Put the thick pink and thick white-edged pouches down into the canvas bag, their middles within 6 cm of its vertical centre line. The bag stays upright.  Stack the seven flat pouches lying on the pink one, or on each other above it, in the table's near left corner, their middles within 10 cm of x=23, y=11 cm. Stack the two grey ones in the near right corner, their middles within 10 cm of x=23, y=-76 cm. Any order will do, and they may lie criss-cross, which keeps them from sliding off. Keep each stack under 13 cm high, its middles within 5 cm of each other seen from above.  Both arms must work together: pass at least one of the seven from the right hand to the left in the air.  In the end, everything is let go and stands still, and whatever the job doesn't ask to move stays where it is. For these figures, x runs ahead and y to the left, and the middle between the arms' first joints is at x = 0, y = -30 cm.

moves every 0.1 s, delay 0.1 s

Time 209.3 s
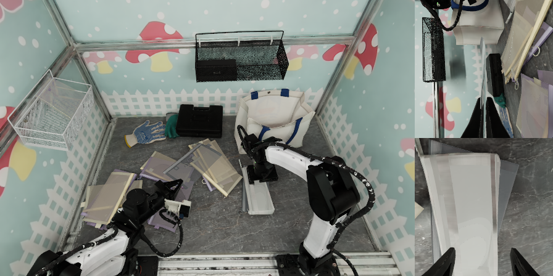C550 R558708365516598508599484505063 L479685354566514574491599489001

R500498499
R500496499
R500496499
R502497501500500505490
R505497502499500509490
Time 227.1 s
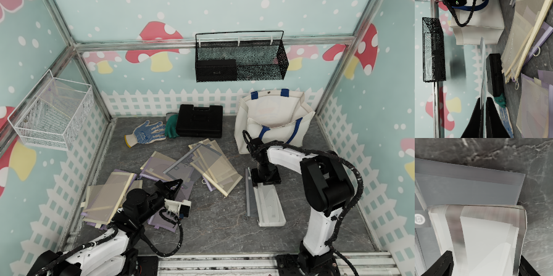C550 R564717365515599502599485503064 L479685354566514574491599489001

R496510498
R496510498
R496510498
R496510498
R496510498
R496510498
R496510498
R496510498
R496510498
R496510498
R496510498
R496510498
R497502498498499504500
R498494498498499507500
R498492498498499509515
R496490498499499512515
R496490498500499510522
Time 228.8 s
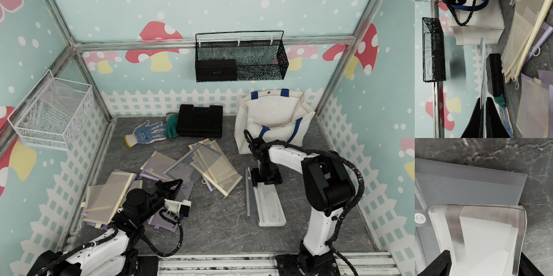C550 R564718365510600499599490503078 L479685354566514574491599489001

R497490500501499508514
R493490502502499506507
R491491503502499504500
R489491503503499503500
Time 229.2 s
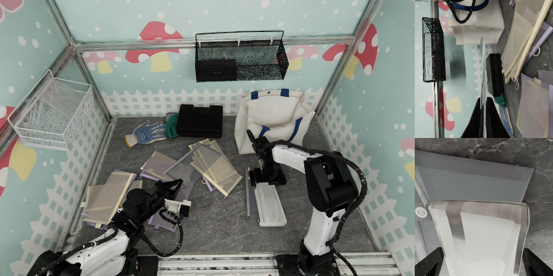C550 R564717364505600498600495504091 L479685354566514574491599489001

R488491503503500503500
R489492504503500502500
R489492504503500502500
R492492505503501498500
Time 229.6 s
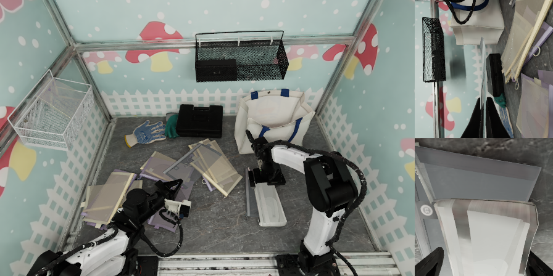C550 R562717364504600498600496505091 L479685354566514574491599489001

R493493505503501494500
R494495506503501491500
R497498506503502488500
R500502504502502488500
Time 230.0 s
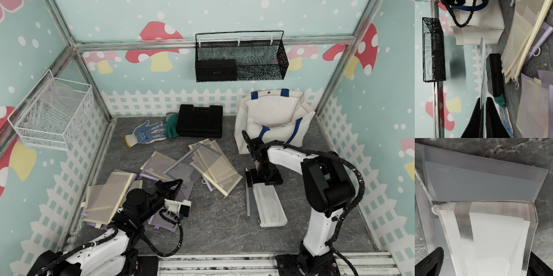C550 R560717364509600499599491506091 L479685354566514574491599489001

R502503503502503489500
R502500504502503492500
R502501504502503495500
R502501504501502496500
